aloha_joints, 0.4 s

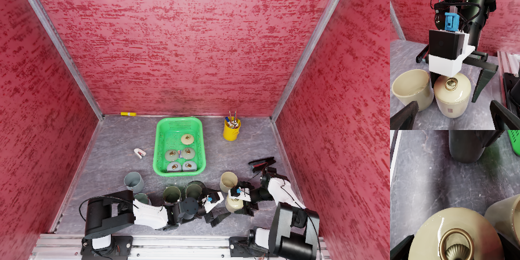R joints -16 78 37 -60 -40 -110, 172 -246 71, 3 65 -76, 100 0 3, 88. L joints -74 108 45 51 -5 -2, 145 -174 132, 34 -91 -22, -94 -35 1, 88. Camera -96 -51 923, 62 0 -78, 1 -100 1
[-1.300, 1.886, 0.778, 0.886, -0.085, -0.033, 0.99, -0.276, 1.356, 0.639, -1.047, -0.692, -1.924, 0.99]

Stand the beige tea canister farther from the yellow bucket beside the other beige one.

[-1.300, 1.886, 0.778, 0.886, -0.085, -0.033, 1.00, -0.276, 1.345, 0.659, -1.113, -0.682, -1.923, 1.00]
